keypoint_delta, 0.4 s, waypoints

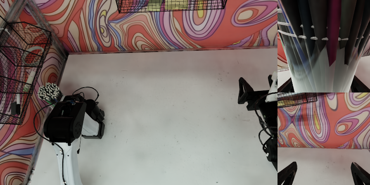R 295 593 362, -10 5 99, 99 13 9, 89. L -451 800 419, -94 2 33, 33 -3 94, 87. Camera 846, -12 86 50, 99 13 0

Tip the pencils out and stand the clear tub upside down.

R500500500 L498506501497505489503498513
